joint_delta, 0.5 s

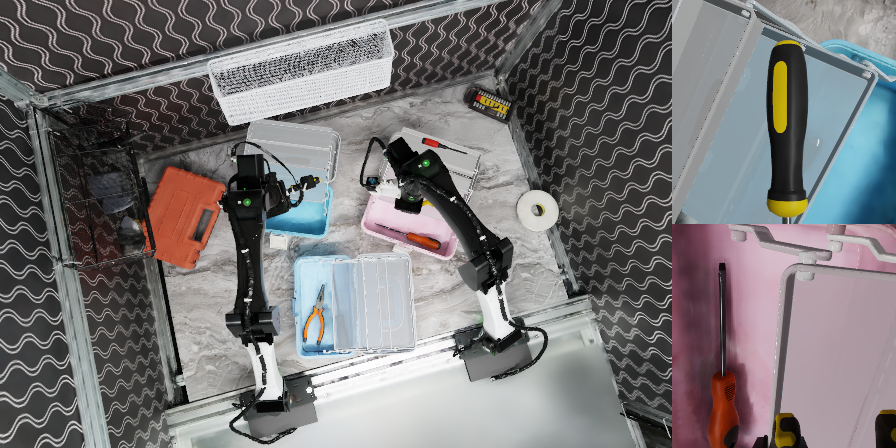R joints 18 134 132 -91 -2 -42, 411 -163 120, -9 1 -100, 86 -50 -8, 12. L joints -12 137 144 -77 16 73, 510 148 173, 27 -34 -90, -96 -8 -25, 3. Camera 212 85 1246, 17 -4 -98, -26 -97 0

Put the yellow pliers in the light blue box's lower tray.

R505468504498509509488 L500508508498501500497
